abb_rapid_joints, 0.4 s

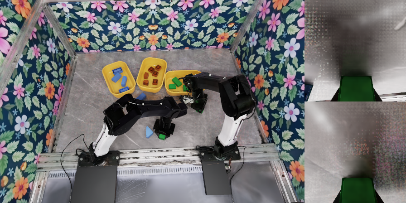R joints 21 107 63 -59 13 -40, 255 -254 20, -16 -30 -94, 88 -47 1, 31. L joints -65 122 85 -65 14 -44, 103 -19 18, -32 11 -94, -34 -94 1, 31. Camera -156 36 896, 48 -1 -88, -4 -100 -1
T_ROB_R: MoveAbsJ [20.7,107.5,63.0,-59.4,12.9,-39.6], vmax, fine, tool0;
T_ROB_R: g_MoveTo 30.9;
T_ROB_L: MoveAbsJ [-64.9,122.0,84.6,-65.5,13.9,-44.2], vmax, fine, tool0;
T_ROB_L: g_MoveTo 31.0;

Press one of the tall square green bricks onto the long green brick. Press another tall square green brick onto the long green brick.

T_ROB_R: MoveAbsJ [20.6,103.0,61.8,-59.7,12.6,-40.4], vmax, fine, tool0;
T_ROB_R: g_MoveTo 0.0;
T_ROB_L: MoveAbsJ [-63.5,117.9,83.9,-65.8,14.0,-43.4], vmax, fine, tool0;
T_ROB_L: g_MoveTo 0.0;
